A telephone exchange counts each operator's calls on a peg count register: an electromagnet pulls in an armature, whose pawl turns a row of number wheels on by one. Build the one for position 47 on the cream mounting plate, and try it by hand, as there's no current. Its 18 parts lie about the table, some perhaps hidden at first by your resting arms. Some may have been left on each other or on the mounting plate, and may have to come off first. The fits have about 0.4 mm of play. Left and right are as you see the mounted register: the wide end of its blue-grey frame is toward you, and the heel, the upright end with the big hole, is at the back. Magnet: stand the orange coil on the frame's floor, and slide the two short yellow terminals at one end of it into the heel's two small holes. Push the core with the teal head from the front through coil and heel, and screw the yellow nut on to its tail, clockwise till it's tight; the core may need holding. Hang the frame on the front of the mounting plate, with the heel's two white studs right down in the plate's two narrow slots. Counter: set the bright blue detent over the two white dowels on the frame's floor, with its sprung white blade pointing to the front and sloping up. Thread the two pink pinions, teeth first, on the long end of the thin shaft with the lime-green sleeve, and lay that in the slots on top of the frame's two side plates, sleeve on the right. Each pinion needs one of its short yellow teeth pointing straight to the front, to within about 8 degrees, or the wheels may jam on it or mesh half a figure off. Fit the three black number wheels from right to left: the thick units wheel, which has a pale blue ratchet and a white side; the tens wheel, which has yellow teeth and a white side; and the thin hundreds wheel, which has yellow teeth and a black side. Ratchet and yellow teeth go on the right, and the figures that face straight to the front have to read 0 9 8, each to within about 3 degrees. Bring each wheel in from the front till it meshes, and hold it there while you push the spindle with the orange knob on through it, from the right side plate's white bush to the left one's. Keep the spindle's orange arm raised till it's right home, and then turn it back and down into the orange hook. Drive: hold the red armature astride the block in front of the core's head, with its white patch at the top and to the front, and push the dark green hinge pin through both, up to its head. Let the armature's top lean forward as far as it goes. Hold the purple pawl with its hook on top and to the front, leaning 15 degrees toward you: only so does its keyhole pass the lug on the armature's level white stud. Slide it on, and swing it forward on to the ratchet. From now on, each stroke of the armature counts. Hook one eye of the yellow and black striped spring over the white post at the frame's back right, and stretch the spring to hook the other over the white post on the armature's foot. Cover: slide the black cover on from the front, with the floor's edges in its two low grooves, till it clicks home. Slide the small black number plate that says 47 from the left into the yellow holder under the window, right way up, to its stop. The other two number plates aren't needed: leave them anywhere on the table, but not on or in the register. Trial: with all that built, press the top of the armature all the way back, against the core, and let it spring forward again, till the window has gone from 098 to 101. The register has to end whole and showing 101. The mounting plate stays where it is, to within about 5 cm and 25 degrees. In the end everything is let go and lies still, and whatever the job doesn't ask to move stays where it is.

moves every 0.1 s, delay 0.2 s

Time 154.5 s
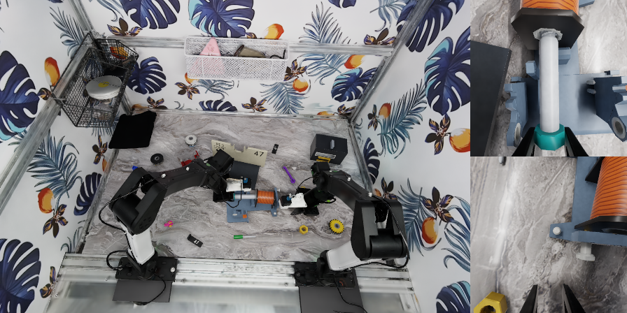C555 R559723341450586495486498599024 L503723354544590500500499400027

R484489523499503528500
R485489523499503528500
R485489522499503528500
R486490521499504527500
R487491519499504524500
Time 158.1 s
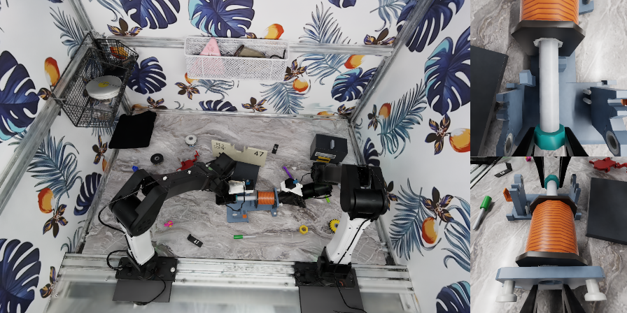C555 R549724353414550494495503600024 L506723353545589501504500400026

R501497500 L494499494
R501497501 L494499494
R500498501 L495500495
L497500497
L499500498
hold
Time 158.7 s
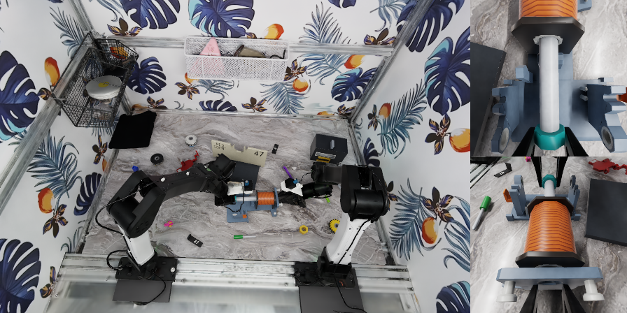C555 R549724353414551495495502600024 L504723351545589502505500400027

hold
L502500499
R500499500 L505500499499499501490
L508500500
L511500501
L514499504
L518500506
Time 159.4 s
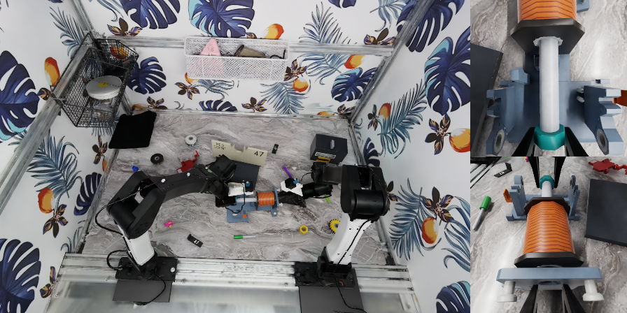C555 R548723353414551495495502600024 L505723350544590502506499400027

L521501507
L523502506
L523502506
L524501506
L523501506
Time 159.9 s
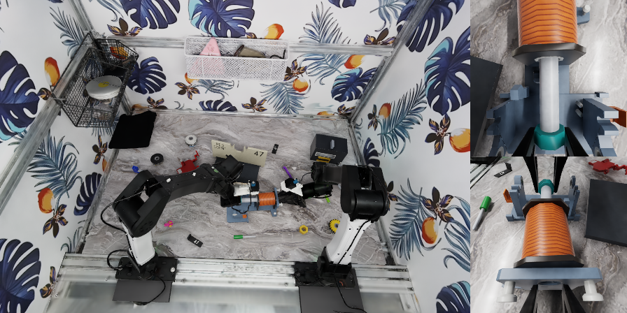C555 R548723353414551495495502600024 L511723350543590502506499400027

L521501505
L519501505
L519501505
L519501505
L520502505
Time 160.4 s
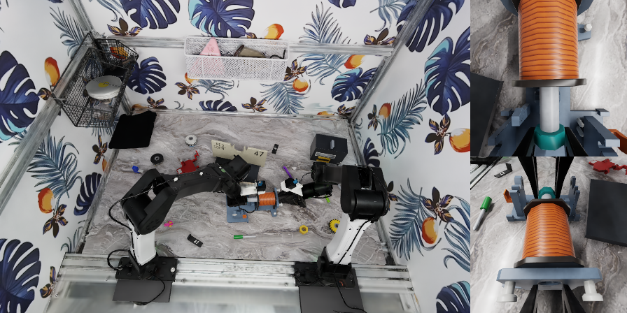C555 R548723353414551495495502600024 L516723351543590502507499400027

L520502505
L519501505
L517501504
L517501504
L517501504
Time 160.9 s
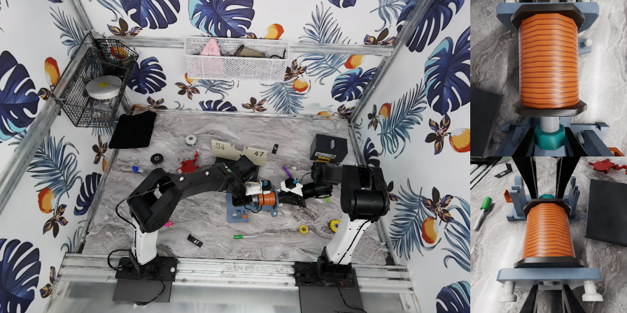C555 R548723353414551495495502600024 L520723351543590502507499400027

L518501505
L516501505
L513501504
L510502504
L509501504
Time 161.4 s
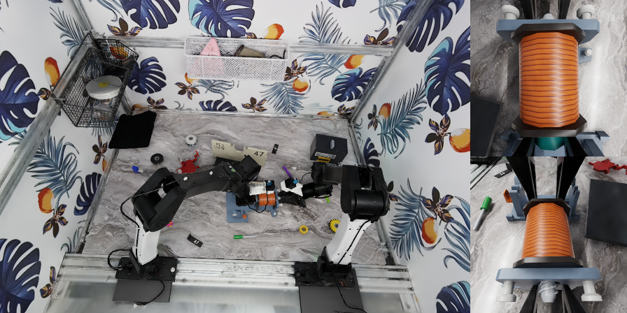C555 R548723353414551495495502600024 L523723351542591502507499400027

L509502504
L509501504
L508501504
L506501503
L503501502
